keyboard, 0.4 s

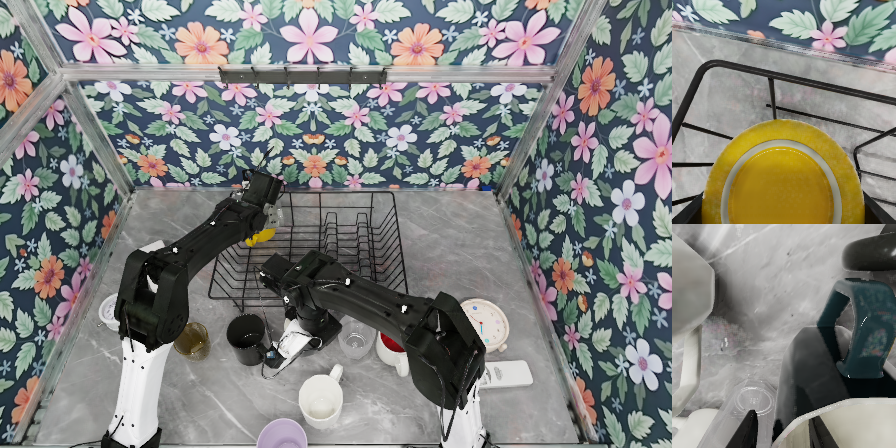R -38 798 338, 2 100 -1, -70 2 72, 34. L -201 788 669, -17 72 67, 97 1 24, 83. Camera 900, 1 78 63, 100 -1 0

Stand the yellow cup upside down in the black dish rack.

R> d1 f1 L> a1 f10 s2 k1 x42
